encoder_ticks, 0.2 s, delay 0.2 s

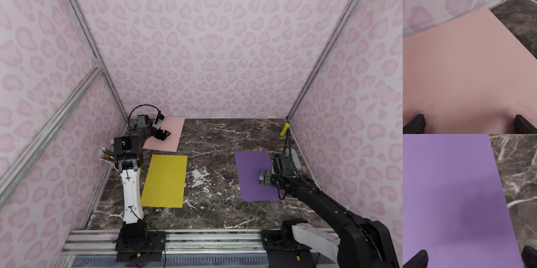R joints 8 62 29 -28 11 17, 255 -297 65, 50 -10 -86, -19 -98 0, 88. L joints 7 144 106 -10 33 31, 620 295 16, 63 -47 -62, -60 -80 1, 88. Camera -114 64 847, 65 -2 -76, -1 -100 1
2143,2753,2383,1729,2170,2247,88,2130,3683,3257,1937,2428,2401,88

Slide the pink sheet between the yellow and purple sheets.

2143,2753,2383,1729,2170,2247,88,2020,3672,3163,1981,2303,2278,89
